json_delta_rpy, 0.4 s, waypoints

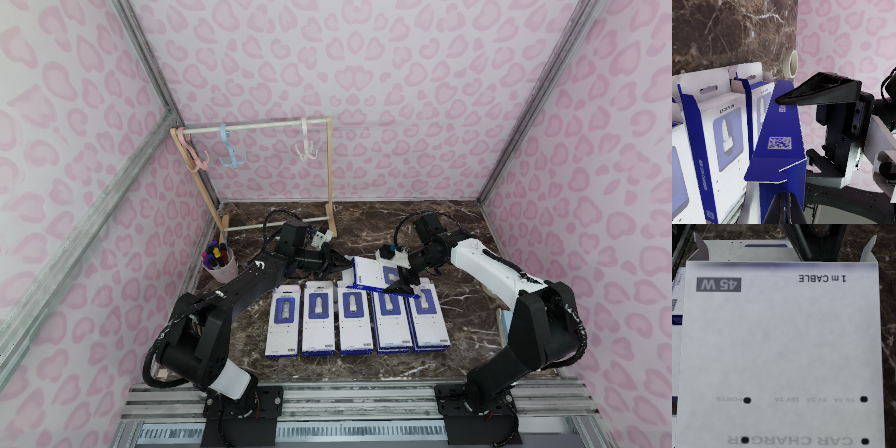R 283 -83 159, -3 74 -67, 100 2 -1, 89. L 300 28 197, 10 -93 -37, 4 -36 93, 0. Camera -119 65 876, 64 -1 -77, -1 -100 0

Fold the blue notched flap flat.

{"right": {"position": {"x": 10.5, "y": -14.8, "z": 0.7}, "rotation": {"roll": 0.3, "pitch": 0.4, "yaw": -2.7}, "grip": 0.89}, "left": {"position": {"x": 11.1, "y": 4.6, "z": 5.5}, "rotation": {"roll": -1.4, "pitch": -2.4, "yaw": 1.4}, "grip": 0.01}}
